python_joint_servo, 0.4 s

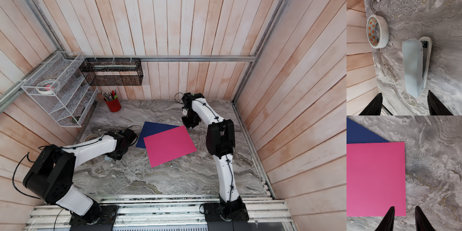R joints 17 134 122 -78 0 -1, 435 -175 87, -1 0 -100, 31 -95 0, 31. L joints -25 97 55 -52 -43 -18, 282 298 76, 24 65 -72, -6 -73 -68, 63. Camera -51 -59 800, 64 -1 -77, -2 -100 0
right.servo_j([0.295, 2.343, 2.131, -1.365, 0.001, -0.025])
right.gripper.move(0.031)
left.servo_j([-0.442, 1.691, 0.951, -0.905, -0.749, -0.315])
left.gripper.move(0.063)

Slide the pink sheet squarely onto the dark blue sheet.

right.gripper.move(0.030)
left.servo_j([-0.215, 1.479, 0.893, -0.740, -0.380, 0.032])
left.gripper.move(0.067)
